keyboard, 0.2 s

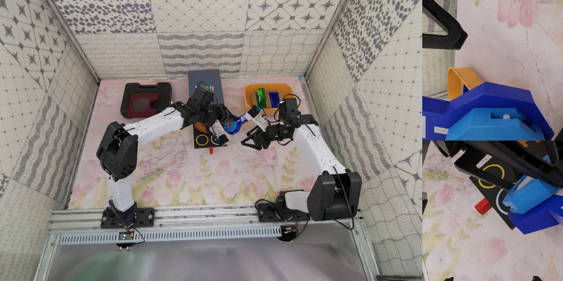R 141 754 435, -76 63 16, 46 36 81, 52. L 74 764 508, 77 62 16, -59 78 -21, 62. Camera 941, 0 87 49, 100 0 0

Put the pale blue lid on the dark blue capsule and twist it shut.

R> a1 r17 w12 k2 e5 l2 x1 L> a6 r6 w18 i1 l6 x10
